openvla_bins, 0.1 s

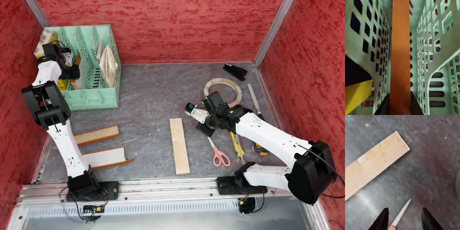R 125 41 828, -28 14 95, 53 -80 28, 40. L -504 -209 992, -6 -5 100, 100 -7 5, 22. Camera 848, 1 -53 -85

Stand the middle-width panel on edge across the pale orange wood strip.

128 128 128 128 128 128 113 128 128 128 128 128 128 0
